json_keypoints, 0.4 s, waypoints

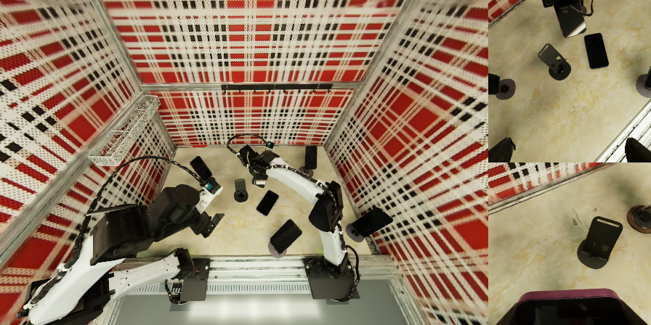R 423 -57 208, 68 -34 -65, -46 -89 -2, 71. L 144 163 334, 55 -41 -73, -69 -71 -12, 93. Camera -53 54 799, 63 0 -77, 0 -100 0
{"right": {"points": [342.1, -16.4, 286.5, 444.3, -16.7, 208.8, 402.1, -97.8, 207.4]}, "left": {"points": [78.4, 212.1, 421.4, 105.4, 122.5, 327.4, 183.2, 202.8, 340.7]}}

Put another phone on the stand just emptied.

{"right": {"points": [363.8, -63.5, 289.2, 450.9, -122.2, 225.9, 412.8, -155.8, 224.9]}, "left": {"points": [78.4, 212.0, 421.3, 104.9, 122.0, 327.3, 183.6, 203.1, 340.7]}}
